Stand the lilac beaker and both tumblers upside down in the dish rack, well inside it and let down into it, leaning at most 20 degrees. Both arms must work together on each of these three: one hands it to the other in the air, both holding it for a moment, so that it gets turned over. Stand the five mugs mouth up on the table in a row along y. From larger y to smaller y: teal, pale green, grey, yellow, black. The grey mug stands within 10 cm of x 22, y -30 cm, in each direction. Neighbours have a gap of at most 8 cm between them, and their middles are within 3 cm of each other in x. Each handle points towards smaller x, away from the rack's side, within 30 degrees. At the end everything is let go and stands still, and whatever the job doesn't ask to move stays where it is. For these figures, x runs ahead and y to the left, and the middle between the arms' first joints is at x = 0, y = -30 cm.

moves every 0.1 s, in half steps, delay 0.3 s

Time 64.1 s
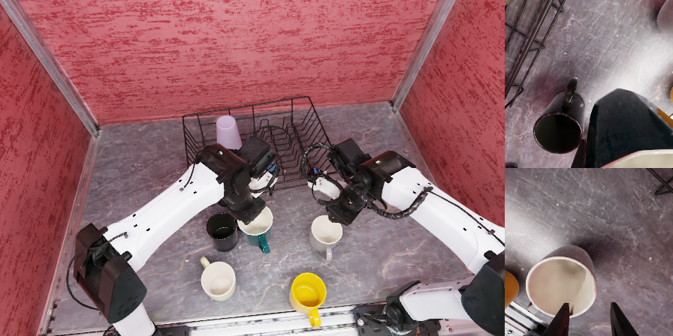C555 R553680337485598510565502576037 L489666335511599511568500427008

L340458453520560500494
L347488460518558504494
L392552474502548504494
L433596486488536503494
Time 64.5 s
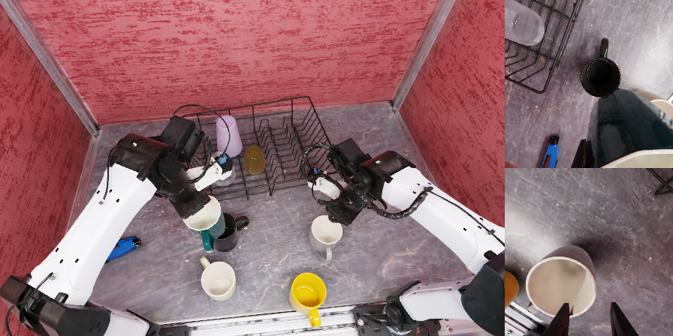C555 R553680337485598510565502576037 L461652332514598517556506417008

L482624496486530499494
L503628508494520495494
L511606513503514492494
L513584515507508493494
